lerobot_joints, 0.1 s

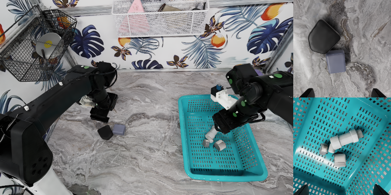R joints 16 89 79 -70 -1 -13, 299 -217 169, 17 7 -98, 48 -88 2, 78. L joints -14 104 89 -71 -4 -93, 347 234 139, 9 6 -99, 98 -18 8, 68. Camera 0 -4 692, 61 12 -78, 8 -99 -9
{"right_j1.pos": 15.6, "right_j2.pos": 89.0, "right_j3.pos": 79.3, "right_j4.pos": -69.5, "right_j5.pos": -0.8, "right_j6.pos": -13.5, "right_grip.pos": 84, "left_j1.pos": -13.9, "left_j2.pos": 103.8, "left_j3.pos": 89.3, "left_j4.pos": -70.9, "left_j5.pos": -4.5, "left_j6.pos": -92.9, "left_grip.pos": 73}

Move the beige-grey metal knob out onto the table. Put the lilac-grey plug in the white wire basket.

{"right_j1.pos": 15.2, "right_j2.pos": 92.4, "right_j3.pos": 77.9, "right_j4.pos": -72.5, "right_j5.pos": -0.3, "right_j6.pos": -14.3, "right_grip.pos": 84, "left_j1.pos": -14.7, "left_j2.pos": 106.7, "left_j3.pos": 87.4, "left_j4.pos": -70.2, "left_j5.pos": -1.6, "left_j6.pos": -96.4, "left_grip.pos": 73}
